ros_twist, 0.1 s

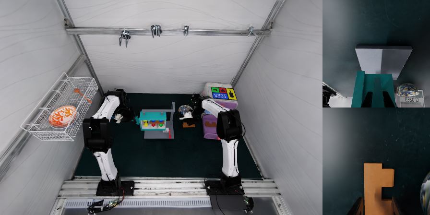R 423 -163 42, -2 27 -96, 100 6 0, 37. L 364 228 145, -1 -42 -91, 100 0 -2, 10. Camera -125 64 865, 64 -2 -76, -1 -100 1

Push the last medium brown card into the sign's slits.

right_twist: {linear: {x: -0.017, y: -0.010, z: -0.043}, angular: {x: 0.03, y: -0.03, z: -0.08}}
right_gripper: {position: 0.042}
left_twist: {linear: {x: 0.000, y: 0.000, z: 0.000}, angular: {x: 0.00, y: 0.00, z: 0.00}}
left_gripper: {position: 0.000}
